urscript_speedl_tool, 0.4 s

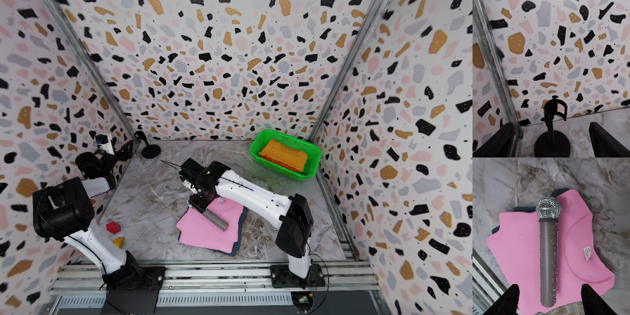R -120 618 293, -24 96 16, 57 0 82, 59. L -530 559 563, 13 -8 99, 99 9 -13, 77. Camera 798, 1 77 64, 100 -1 0

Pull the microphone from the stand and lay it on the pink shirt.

halt
